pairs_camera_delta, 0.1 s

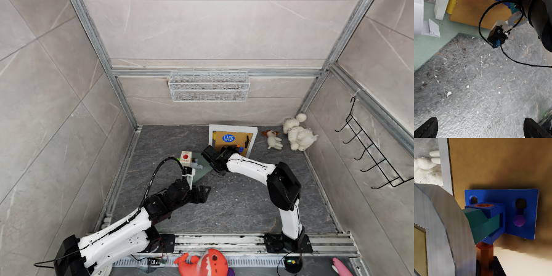R 159 53 879, 59 -44 67, -79 -49 37, 14. L -27 232 768, 60 -6 80, 79 -10 -60, 83. Camera 901, 0 -64 -77

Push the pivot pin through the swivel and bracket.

R: grip=+15 | L: position x=+0 y=+0 z=+0 rotation rx=+0.0 ry=-0.1 rz=+0.0 grip=+1
